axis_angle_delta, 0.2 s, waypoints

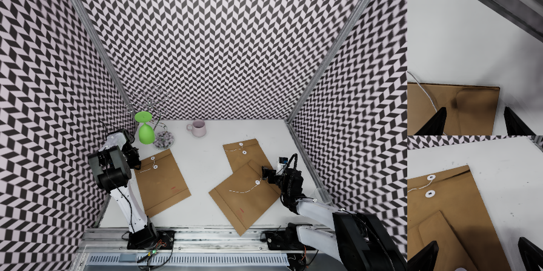R 319 -303 56, 87 1 -50, -2 -100 -5, 94. L 366 470 21, -7 -4 -100, 87 48 -8, 69. Camera -42 66 798, 63 1 -78, 0 -100 -1

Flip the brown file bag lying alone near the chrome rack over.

left position: 0.1 0.2 -0.9; rotation: 0.28 -0.84 -0.46 1.1; gripper: 6.8
